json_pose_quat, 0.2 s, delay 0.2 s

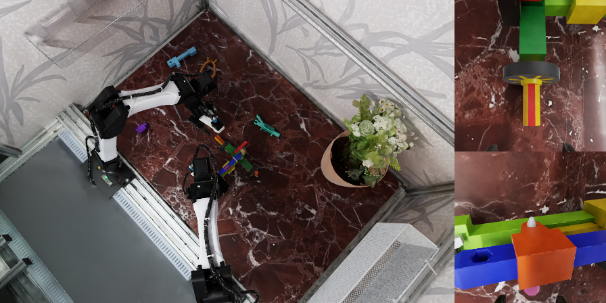R 226 -63 99, 25 -6 -97, 97 -3 25, 32. L 366 117 80, -1 -63 -77, -100 -2 3, 43. Camera 179 -152 1166, 15 15 -98, 71 -70 0
{"right": {"position": [0.226, -0.063, 0.099], "rotation": [0.110, 0.714, 0.689, 0.068], "gripper": 0.032}, "left": {"position": [0.366, 0.117, 0.080], "rotation": [0.246, 0.676, -0.655, 0.230], "gripper": 0.043}}

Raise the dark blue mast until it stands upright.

{"right": {"rotation": [0.109, 0.714, 0.689, 0.069], "gripper": 0.033}, "left": {"position": [0.364, 0.116, 0.075], "rotation": [0.275, 0.659, -0.646, 0.269], "gripper": 0.044}}
